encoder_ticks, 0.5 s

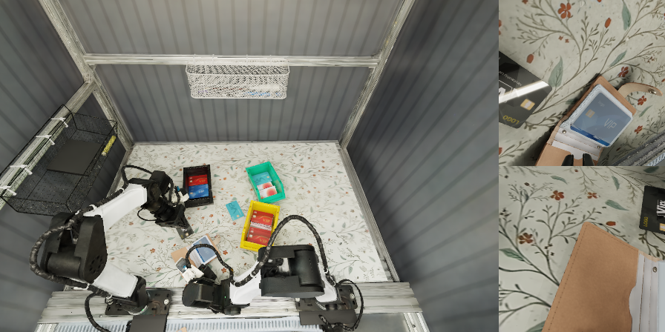R joints 91 116 50 28 36 23, 84 155 36, 57 65 -51, 76 -65 2, 0. L joints -10 90 57 -58 29 0, 235 182 89, -10 -46 -88, -14 -87 47, 8. Camera -131 -49 871, 64 -2 -77, -2 -100 0
3081,3370,2623,2362,2454,2309,0,1938,3071,2693,1391,2372,2044,8

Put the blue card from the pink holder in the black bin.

3095,3413,2633,2390,2481,2328,0,1950,2948,2606,1480,2332,1765,8
